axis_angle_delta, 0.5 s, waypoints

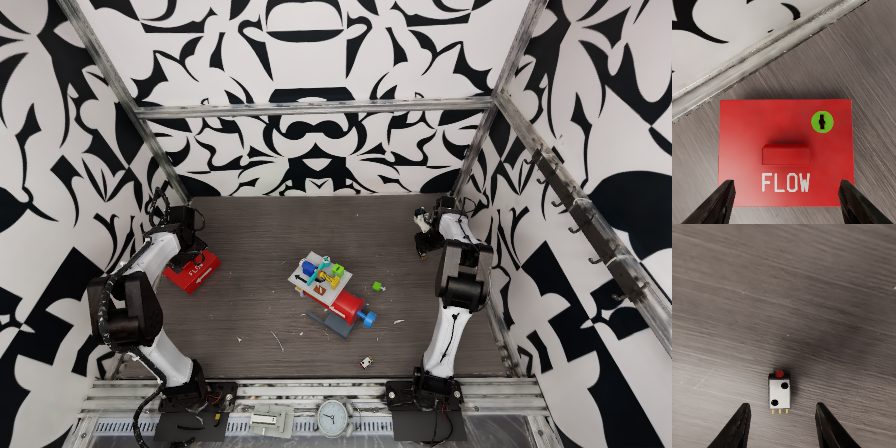R 454 -385 48, 27 7 -96, 29 -96 2, 44. L 385 420 108, 27 41 -87, 84 -54 0, 71. Camera -133 -87 921, 62 1 -78, 0 -100 -2

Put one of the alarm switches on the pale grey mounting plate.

right position: 0.4 0.2 -3.2; rotation: 0.08 1.00 0.02 1.8; gripper: 4.4
left position: 0.0 0.1 0.1; rotation: 0.80 0.25 0.54 0.3; gripper: 7.2
